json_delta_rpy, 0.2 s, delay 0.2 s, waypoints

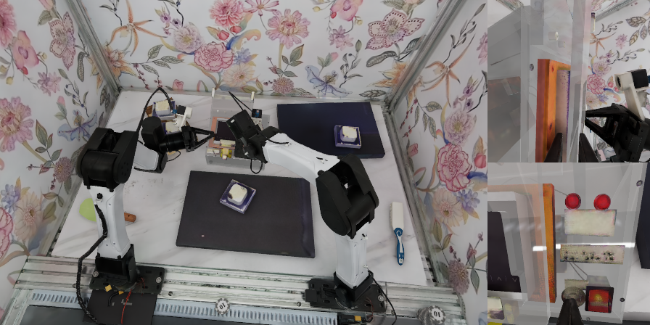R 405 -15 109, 59 7 -81, -2 -99 -10, 0. L 441 121 119, 35 -94 -4, -39 -18 90, 16. Camera -149 -29 865, 55 4 -83, 7 -100 1

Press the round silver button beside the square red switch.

{"right": {"position": {"x": 0.5, "y": -2.8, "z": -1.8}, "rotation": {"roll": -0.7, "pitch": 0.1, "yaw": -0.7}}, "left": {"position": {"x": 10.9, "y": 5.2, "z": -10.3}, "rotation": {"roll": 1.0, "pitch": 2.3, "yaw": 3.2}, "grip": 0.16}}
